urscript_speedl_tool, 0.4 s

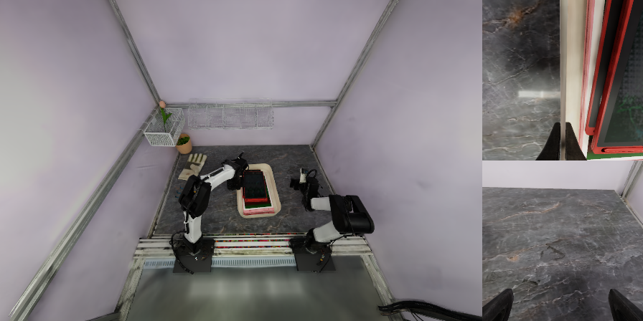R 379 801 492, 4 43 90, 100 -4 -3, 92. L -29 810 421, 5 100 5, 100 -6 7, 2. Camera 879, 0 78 63, 100 0 0

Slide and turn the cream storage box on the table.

speedl(in_tool([0.000, 0.000, 0.000, 0.00, 0.00, 0.00]), a=5) # right
rq_move(0) # right
speedl(in_tool([-0.087, -0.045, 0.002, 0.05, -0.03, -0.41]), a=5) # left
rq_move(255) # left
